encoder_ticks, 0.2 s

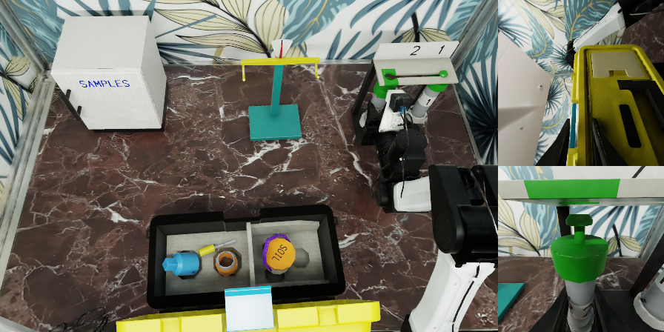R joints -1 119 47 67 -3 0, 523 -306 110, 100 4 -9, 4 -100 -1, 32. L joints -120 63 21 60 -66 116, 10 2 277, 60 -79 10, 18 1 -98, 29. Camera -3 -2 843, 45 0 -89, -1 -100 0
2035,3398,2584,2815,2009,2051,32,688,2763,2291,2730,1291,3368,29

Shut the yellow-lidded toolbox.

2035,3398,2584,2814,2009,2051,15,688,2763,2291,2730,1292,3368,29
